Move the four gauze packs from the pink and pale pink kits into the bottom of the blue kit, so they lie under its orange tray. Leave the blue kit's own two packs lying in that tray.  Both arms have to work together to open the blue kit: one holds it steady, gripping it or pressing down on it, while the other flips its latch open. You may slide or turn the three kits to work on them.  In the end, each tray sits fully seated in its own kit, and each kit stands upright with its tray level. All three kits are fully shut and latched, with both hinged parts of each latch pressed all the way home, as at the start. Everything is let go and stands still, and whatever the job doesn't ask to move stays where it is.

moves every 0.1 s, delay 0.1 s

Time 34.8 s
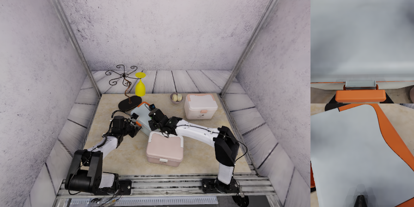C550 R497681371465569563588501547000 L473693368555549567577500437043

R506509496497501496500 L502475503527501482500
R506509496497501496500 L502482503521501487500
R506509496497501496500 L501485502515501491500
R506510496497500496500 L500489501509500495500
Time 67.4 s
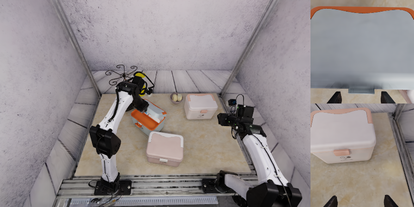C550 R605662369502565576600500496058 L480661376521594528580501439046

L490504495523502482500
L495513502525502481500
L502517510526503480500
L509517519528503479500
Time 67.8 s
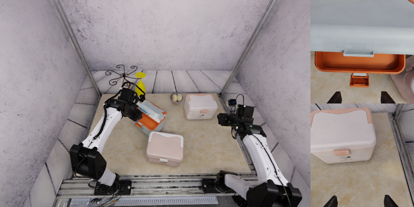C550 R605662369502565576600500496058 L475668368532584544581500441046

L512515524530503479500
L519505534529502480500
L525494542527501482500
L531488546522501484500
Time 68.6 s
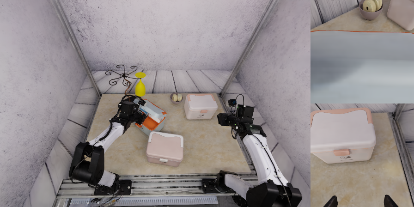C550 R605662369502565576600500496058 L484677382549558566581499441046

L520464526504501497500
L524467531502501498500
L526474533
L527482535499500499500
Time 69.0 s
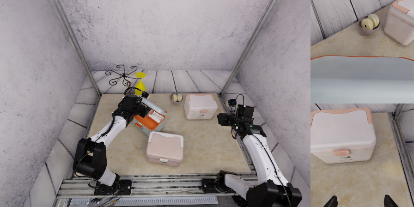C550 R605662369502565576600500496058 L491664391551553568580499440046

L526486535
L521492529500499500500
L520495528501499500500
L521495528501500499500
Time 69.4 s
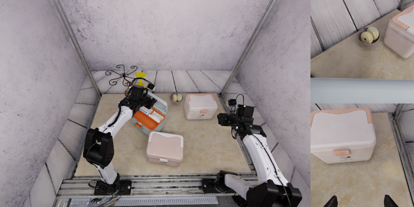C550 R605662369502565576600500496058 L499659401551552568580500440046

L516497523
L510500515
L503505506
L502505505
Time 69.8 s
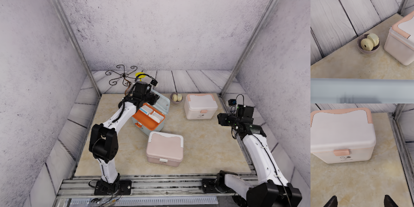C550 R605662369502565576600500496058 L502657405552552568580499440046

L497507499499500501500
L493509492497501502500
L483510481496501504500
L476509469494501505500
L469503462495501505500
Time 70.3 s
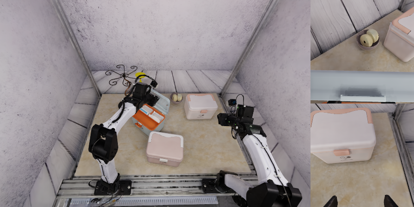C550 R605662369502565576600500496058 L499661399550558565580498440046

L467496463497501505505
L471498466497502504505
L476504470496503504500
L481509474495503504500
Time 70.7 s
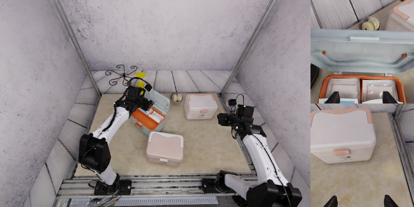C550 R605662369502565576600500496058 L491657390547560564581499441050

L484510477496503503500
L490508484497503502500
L492505486498503501500
L492502488499503501500
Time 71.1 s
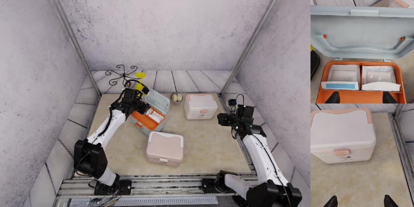C550 R605662369502565576600500496058 L487659385546564562581499441050

L491502488
L491502488
L492502488499502501500
L493503488
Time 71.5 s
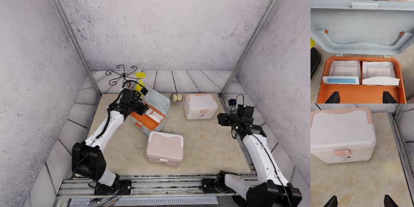C550 R605662369502565576600500496058 L485659383546565561581499441050

L493503489
L494503491
L496503494
L498503495
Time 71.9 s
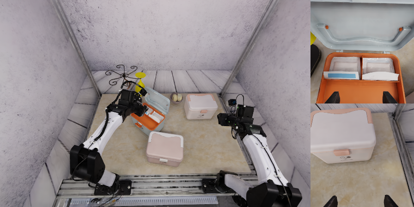C550 R605662369502565576600500496058 L484659381545565561581499441050

L498503496
L498503496
L498503496
L499502497
hold
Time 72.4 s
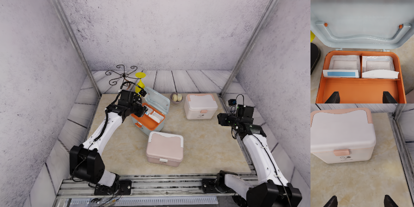C550 R605662369502565576600500496058 L483660381546566560580499440050

hold
hold
hold
hold
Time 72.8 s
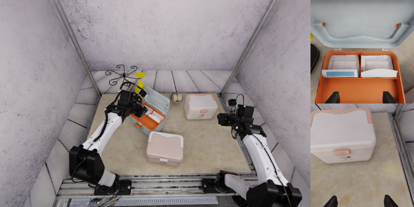C550 R605662369502565576600500496058 L483660380546566560579499439050

hold
L497499504500494500500
L494499507500489499500
L496503507500481499500
L499506506500476498500
L502507505499472498500
L501506507499469498500
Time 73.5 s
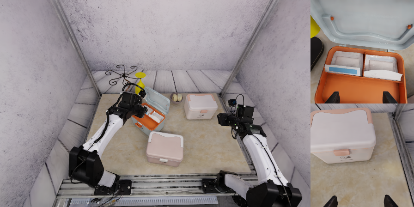C550 R605662369502565576600500496058 L484663380537567565588498453050

L498505509500467497500
L496508509500466498500
L495512508499465498500
L494515509498465498500
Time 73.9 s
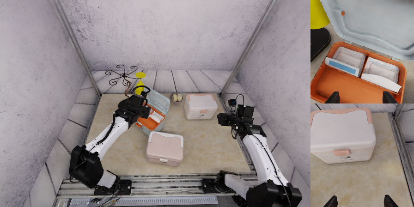C550 R605662369502565576600500496058 L486664380518566573598495481050

L494517509498465499500
L493514508498464499500
L493509506499464499500
L492507504500464500500
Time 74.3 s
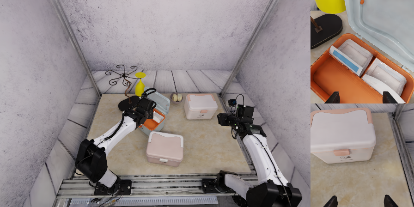C550 R605662369502565576600500496058 L487668381501569573600493506050

L490510501499464501500
L490513499498464502500
L490513497498465502500
L490513495498466503500
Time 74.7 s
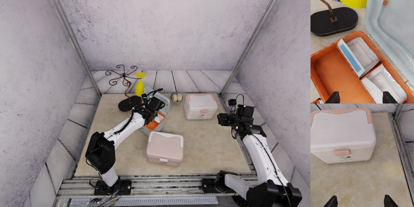C550 R605662369502565576600500496058 L488671382482570569593490535050

L490513494497466504500
L491512493497467505500
L492512494497468506500
L492512493497469507500
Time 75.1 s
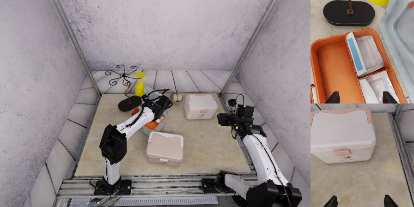C550 R605662369502565576600500496058 L490674383466573559579489561050

L490509492498477508500
L490508492498484508500
L490505492498489508500
L495502498500492508500
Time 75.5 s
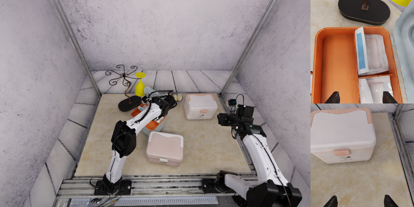C550 R605662369502565576600500496058 L491675383457575550566488574050

L498504501500494508500
L498507501499495508500
L498506500499496508500
L496505498499497509500
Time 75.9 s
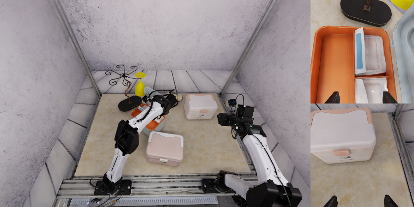C550 R605662369502565576600500496058 L492676385456575549563487577050

L495504497499497509500
L494504496499498509500
L494504497499498509500
L494505497499499509500
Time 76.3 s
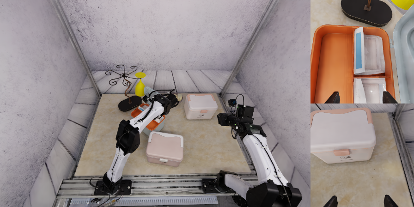C550 R605662369502565576600500496058 L492676385455575549562486577050

L494505497499499509500
L495504497499499508500
L496502498499499506500
L497499499500500503500
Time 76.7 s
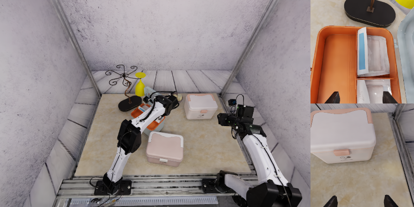C550 R605662369502565576600500496058 L492677384450573547562492578050

L498497500
L499498500
hold
hold
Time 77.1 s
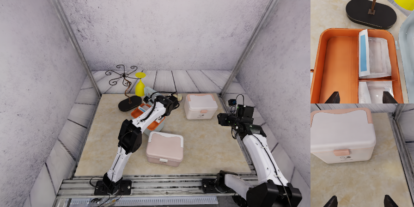C550 R605662369502565576600500496058 L491678385449572547562493578050

L501503501501500499500
L502507502502500498500
L502517503
L503522503502500498500
L504519503503500497500
L504514504504499496500
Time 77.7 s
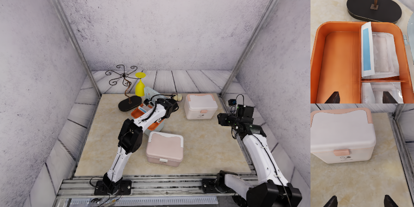C550 R605662369502565576600500496058 L491685384447572546562495578050

L504511504504499496500
L504505503504500496500
L503505502503500497500
L502504502502500497500
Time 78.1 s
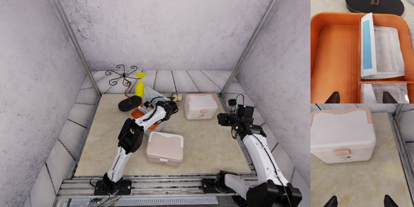C550 R605662369502565576600500496058 L491690384448572546562494578050

L502503502502500497500
L502502501502500497500
L501503500
L500504499501500499500
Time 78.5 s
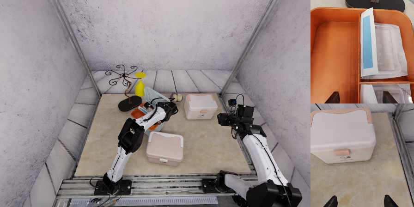C550 R605662369502565576600500496058 L491692384448572547562494578050

hold
hold
L501498500
L501498500501500498494
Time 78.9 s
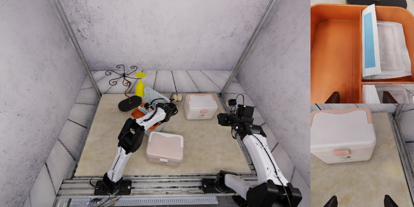C550 R605662369502565576600500496058 L491693384448572547562494578050

L501497500501500498494
L501496500501500498488
L501497499501500498488
L501497499500500498488
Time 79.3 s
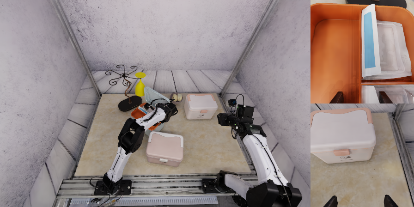C550 R605662369502565576600500496058 L491693384448571547562493578036

L501498500500500499488
L501499500500500499488
L502500500500500499488
L501500500499500499488
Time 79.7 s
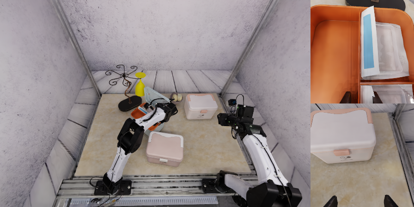C550 R605662369502565576600500496058 L491692385449571548562491578019

L500500499499500500490
L499501498498500501492
L500500499499500500494
L501500500500500499495
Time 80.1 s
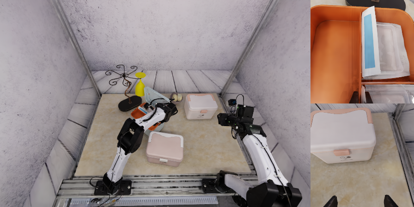C550 R605662369502565576600500496058 L490692384448571547562493578004

L502500501
L502500501
L502500501
L502500501
L502500501500500499504
L502500501
hold
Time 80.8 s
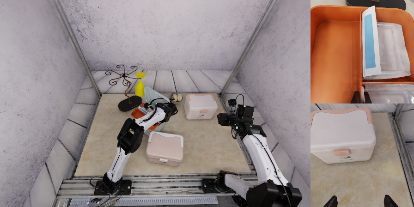C550 R605662369502565576600500496058 L491692384449572547562493578003

hold
L501502501
L501502501
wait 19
L498499498499500501500
L496496496498500502500
L495487494497500503500
L494477493496500504500
L495459496498502503500
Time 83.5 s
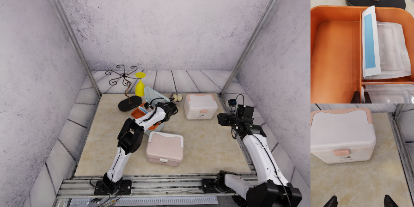C550 R605662369502565576600500496058 L491690384449573546561493579003

L496444499500504502500
L481444490502508502500
L465450480502511502500
L453459469500512504500
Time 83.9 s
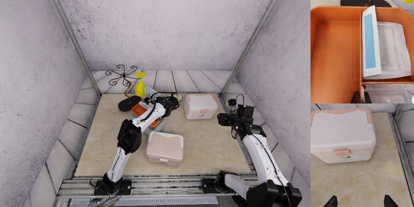C550 R605662369502565576600500496058 L490679382453574549565492575003

L453457473502511502500
L457461478503511502500
L467473484502509503500
L468478483501510504500
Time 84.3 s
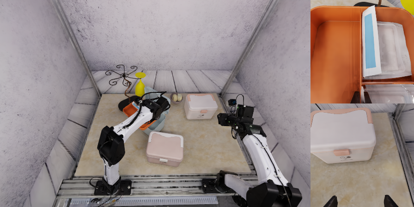C550 R605662369502565576600500496058 L478669373458574553571491569003

L466479481501510503500
L461477477501511503500
L456478477503510502500
L455484480504510501500
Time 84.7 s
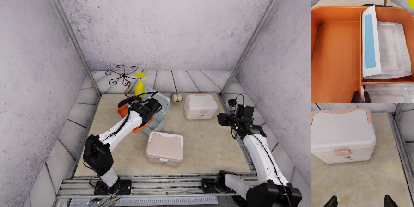C550 R605662369502565576600500496058 L468665367462574556577492563003

L460492483504509501500
L464502488504509502500
L466509491504508502500
L464514492504508502500
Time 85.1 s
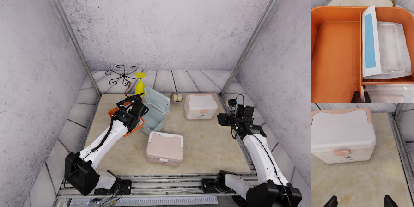C550 R605662369502565576600500496058 L455668360465574558580492559003

L474506496505506501500
L477506498506506501500
L477510499507505501500
L470519496506504502500
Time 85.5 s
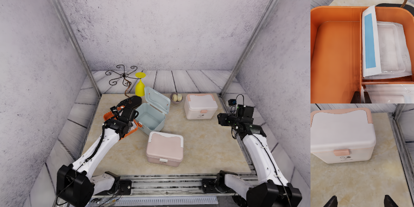C550 R605662369502565576600500496058 L445676357467574558582492557003

L477524497505502503500
L487526502506502503500
L494524505507502503500
L496527506506502503500
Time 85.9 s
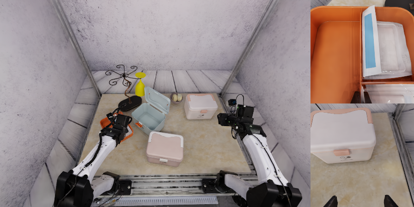C550 R605662369502565576600500496058 L441687354466575557582495557003

L496529507506501503500
L496528508506500504500
L496530507505500504500
L496528508506500504500
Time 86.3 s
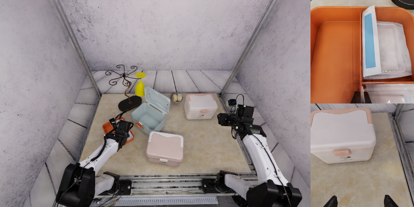C550 R605662369502565576600500496058 L440700354465576555583497556003

L496525508507500505500
L496512508507500504500
L495507508508500504500
L496504509508500504500
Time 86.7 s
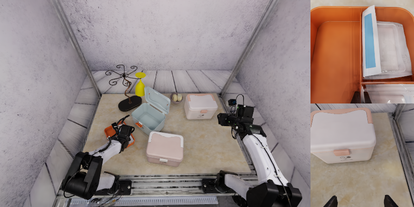C550 R605662369502565576600500496058 L441710354465576555583498556003

L495509506506499505500
L494508503505499505500
L494504503505499505500
L494501503506499504500
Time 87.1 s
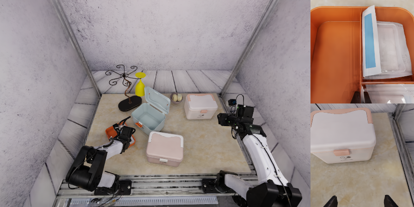C550 R605662369502565576600500496058 L441715354464575555583499556003

L494501503505499504500
L494499501504499504500
L494501498503500504500
L493503496501500504500
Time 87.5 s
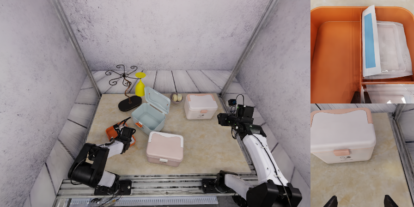C550 R605662369502565576600500496058 L440716356463574557583498556003

L493505494500500504500
L494504494500500504500
L494503493500500503500
L494503492499500503500
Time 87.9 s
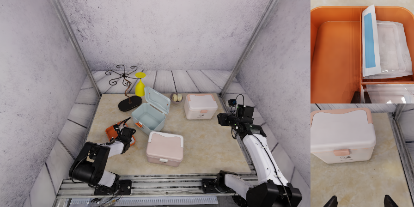C550 R605662369502565576600500496058 L440717356463573557582498556003

L495503492499500503500
L495503492499500503500
L494502492499500503500
L495502493499500503500
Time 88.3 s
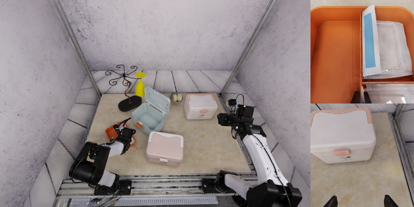C550 R605662369502565576600500496058 L440717355462572558583498556003

L496501494
L497501495
L497501496
L498501497
